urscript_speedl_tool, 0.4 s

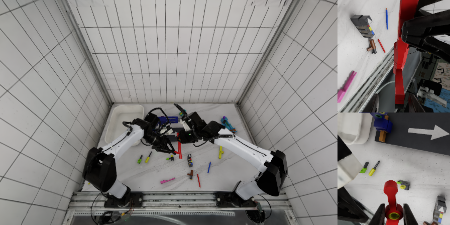R 65 683 384, -50 83 26, 86 43 27, 21. L 11 691 319, 76 57 -31, 52 -82 -22, 32. Camera 893, 0 76 65, 100 0 0

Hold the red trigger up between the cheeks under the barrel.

speedl(in_tool([0.000, 0.000, 0.000, 0.00, 0.00, 0.00]), a=5) # right
rq_move(255) # right
speedl(in_tool([-0.011, -0.001, 0.027, 0.00, -0.04, -0.01]), a=5) # left
rq_move(171) # left
